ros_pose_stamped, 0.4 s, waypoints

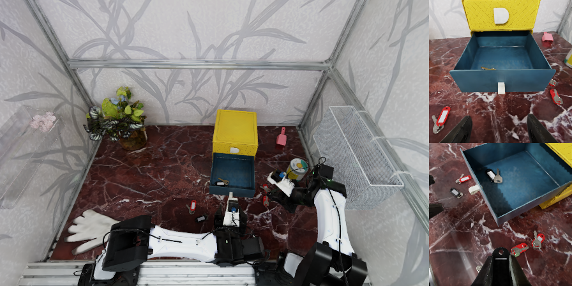R 235 -280 170, 38 60 -70, 84 -55 -2, 20. L 189 -119 147, 93 -7 -35, -8 -100 -1, 64. Camera -108 -49 898, 63 -1 -78, 0 -100 1
right_pose: {position: {x: 0.2345, y: -0.2797, z: 0.1698}, orientation: {x: -0.813, y: -0.436, z: -0.335, w: 0.191}}
right_gripper: {position: 0.0204}
left_pose: {position: {x: 0.1886, y: -0.1192, z: 0.1465}, orientation: {x: 0.820, y: -0.037, z: 0.570, w: 0.019}}
left_gripper: {position: 0.0644}

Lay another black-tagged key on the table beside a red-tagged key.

right_pose: {position: {x: 0.2184, y: -0.2780, z: 0.0786}, orientation: {x: -0.774, y: -0.482, z: -0.345, w: 0.222}}
right_gripper: {position: 0.0166}
left_pose: {position: {x: 0.1887, y: -0.1190, z: 0.1468}, orientation: {x: 0.820, y: -0.036, z: 0.571, w: 0.018}}
